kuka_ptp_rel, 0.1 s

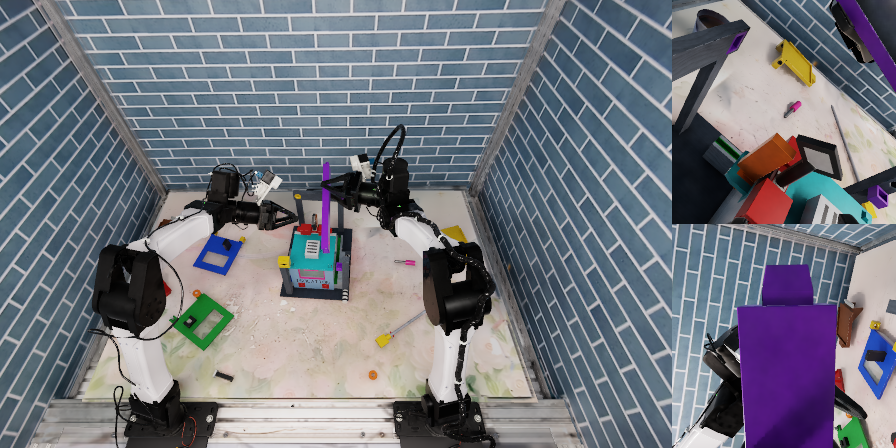R joints 12 113 85 20 -62 69, 482 -55 277, 28 96 -6, 20 -13 -97, 30. L joints -14 115 90 -17 60 0, 445 46 207, 15 -93 -33, -75 -33 57, 43. Camera -120 -86 875, 63 1 -78, 0 -100 -2

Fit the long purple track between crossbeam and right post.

R: PTP_REL {A1 -0.41, A2 -0.20, A3 -3.53, A4 3.72, A5 0.09, A6 3.86}
R: GRIP(0.0)
L: PTP_REL {A1 0.00, A2 -0.07, A3 0.07, A4 -0.13, A5 -0.03, A6 0.20}
L: GRIP(43.9)
